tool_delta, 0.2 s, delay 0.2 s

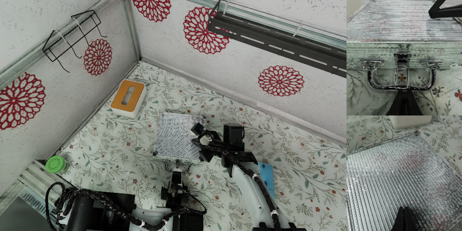R 83 688 263, -64 62 46, 58 -1 81, 0. L 12 750 142, 11 40 91, 99 0 -13, 8. Camera 764, -1 87 49, 100 1 0

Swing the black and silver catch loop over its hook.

R486497506500495503500 L509497503501499501499
